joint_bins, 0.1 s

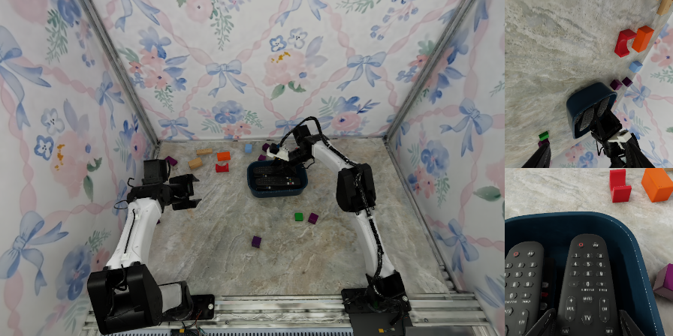R joints 17 149 132 -54 -50 -62, 493 -22 63, -3 80 -60, 100 -2 -7, 45. L joints 7 74 59 -41 28 -91, 332 263 179, 54 -41 -74, 83 10 55, 62. Camera -118 68 882, 61 0 -80, -3 -100 -2

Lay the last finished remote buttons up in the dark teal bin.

128 129 130 126 129 128 0 128 128 128 128 128 128 165
